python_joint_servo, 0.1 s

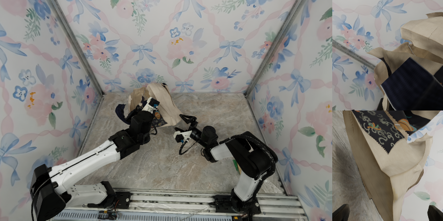R joints 29 104 31 73 -20 -68, 359 -37 170, 65 76 1, 28 -25 93, 92. L joints -46 72 57 -5 -60 30, 338 160 322, 95 25 -18, 5 -70 -71, 6. Camera -94 2 850, 62 4 -78, 3 -100 -3
right.servo_j([0.514, 1.814, 0.542, 1.280, -0.349, -1.185])
right.gripper.move(0.092)
left.servo_j([-0.803, 1.248, 0.998, -0.084, -1.050, 0.517])
left.gripper.move(0.006)

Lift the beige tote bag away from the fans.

right.servo_j([0.556, 1.911, 0.692, 1.225, -0.289, -1.185])
left.gripper.move(0.000)
